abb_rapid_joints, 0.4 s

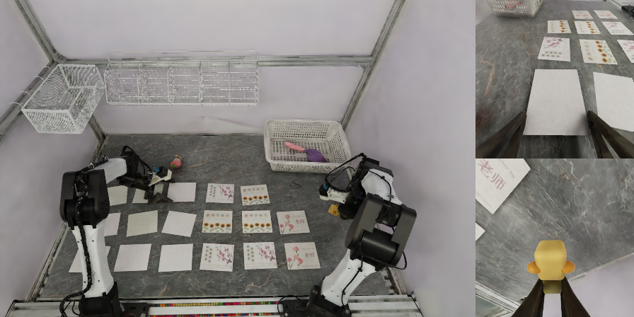R joints -28 104 76 -63 0 -83, 290 -454 66, -2 1 -100, 82 -57 -2, 19. L joints 4 132 93 -54 55 93, 420 194 33, 1 -83 -56, -100 -2 2, 88. Camera -109 -56 883, 63 -2 -78, -2 -100 1
T_ROB_R: MoveAbsJ [-27.6,104.5,76.2,-63.2,0.3,-83.1], vmax, fine, tool0;
T_ROB_R: g_MoveTo 19.2;
T_ROB_L: MoveAbsJ [3.6,132.0,92.7,-54.2,55.4,93.4], vmax, fine, tool0;
T_ROB_L: g_MoveTo 87.8;

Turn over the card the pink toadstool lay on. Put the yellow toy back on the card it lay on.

T_ROB_R: MoveAbsJ [-27.5,103.2,78.4,-66.1,0.5,-83.0], vmax, fine, tool0;
T_ROB_R: g_MoveTo 7.6;
T_ROB_L: MoveAbsJ [3.6,131.9,92.7,-54.4,55.5,93.4], vmax, fine, tool0;
T_ROB_L: g_MoveTo 85.2;
